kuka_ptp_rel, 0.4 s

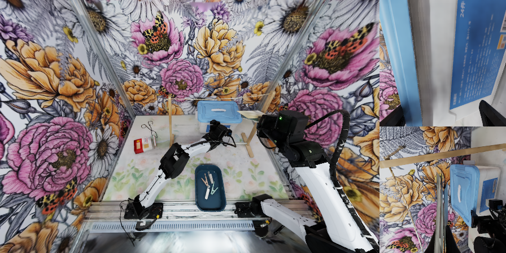R joints 12 61 79 -41 17 100, 321 -284 394, 93 -9 -36, -35 9 -93, 8. L joints -51 139 111 3 -42 70, 494 -122 142, 94 -10 -32, -33 -1 -94, 90. Camera -67 58 795, 65 -1 -76, -1 -100 0

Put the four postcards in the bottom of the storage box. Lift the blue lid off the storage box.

R: GRIP(0.0)
L: PTP_REL {A1 -2.45, A2 5.06, A3 7.96, A4 4.34, A5 -4.83, A6 4.76}
L: GRIP(90.4)
